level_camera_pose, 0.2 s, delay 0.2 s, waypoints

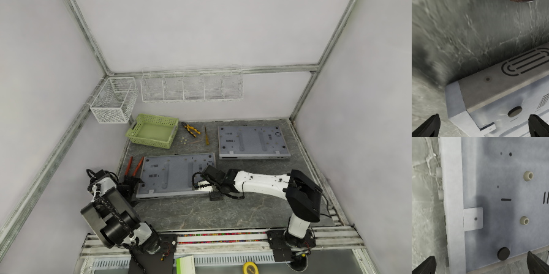R 18 819 346, -25 91 34, -7 -37 93, 89. L -352 833 322, 30 90 32, 13 -38 92, 87. Camera 885, -1 77 63, 100 2 0
R505705336475591534493463593089 L412708331530590532513462592087

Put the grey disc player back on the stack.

R505712338477592533492465593088 L412713333530590532514463592088
